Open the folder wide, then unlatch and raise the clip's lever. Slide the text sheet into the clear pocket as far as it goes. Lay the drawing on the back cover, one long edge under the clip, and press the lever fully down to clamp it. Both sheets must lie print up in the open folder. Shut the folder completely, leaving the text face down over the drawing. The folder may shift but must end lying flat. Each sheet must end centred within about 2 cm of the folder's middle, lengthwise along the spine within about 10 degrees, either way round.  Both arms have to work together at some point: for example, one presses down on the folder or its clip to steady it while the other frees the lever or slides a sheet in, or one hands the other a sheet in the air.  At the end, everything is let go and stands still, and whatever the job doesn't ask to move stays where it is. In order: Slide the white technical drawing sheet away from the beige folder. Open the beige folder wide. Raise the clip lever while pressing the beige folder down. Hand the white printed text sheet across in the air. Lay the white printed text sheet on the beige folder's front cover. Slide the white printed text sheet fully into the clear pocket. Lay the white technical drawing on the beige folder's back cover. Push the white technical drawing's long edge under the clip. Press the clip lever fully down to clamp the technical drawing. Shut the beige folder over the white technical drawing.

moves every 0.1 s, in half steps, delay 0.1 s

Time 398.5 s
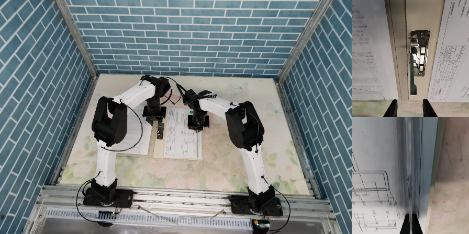C556 R523722384501600501600499494002 L472704382498599489600501492031

R498496502
R498496502
R498496502
R498496502
R498496500
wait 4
R492498501
R484500503
R478500504
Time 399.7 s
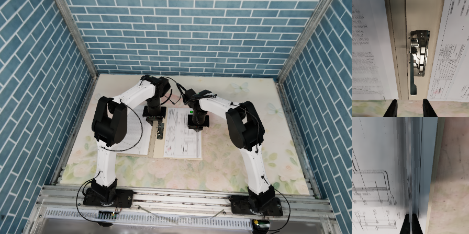C556 R523722384501600502600499494002 L472704382498599489600501492031

R476504504
R476512496
R479520489494502496498
R485528489492502495498
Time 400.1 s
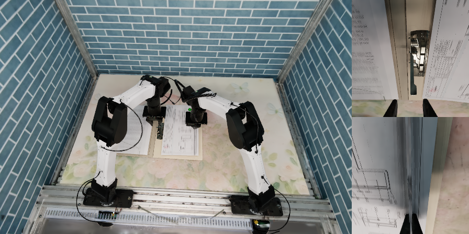C556 R520718387499600505600502494002 L472704382498599489600501492031

R487534489492502495498
R485536489492502495498
R485536491492500495498
R487534491492500495498
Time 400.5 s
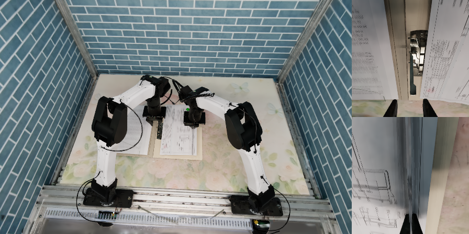C556 R518717387499600505600502493002 L472704382498599489600501492031

R493534490492500495498
R497536488492500495498
R499536490492500495498
R499536490492500495498
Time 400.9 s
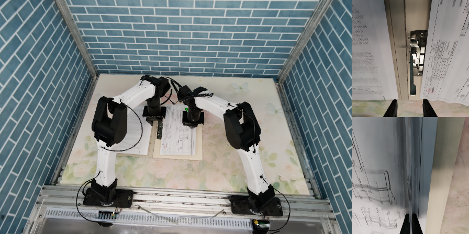C556 R516718387499600505600501493002 L472704382498599489600501492031

R499530490492500495498
R499518492
R500504498
R500496502
